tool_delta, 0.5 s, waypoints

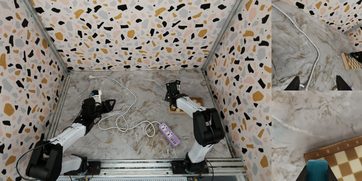R 254 883 553, 23 78 59, 94 -3 -33, 29. L -162 812 471, 52 41 75, 75 -64 -17, 59. Camera 964, -1 82 57, 100 1 0

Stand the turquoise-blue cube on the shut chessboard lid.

R513575491498506507495 L500500500500500500499
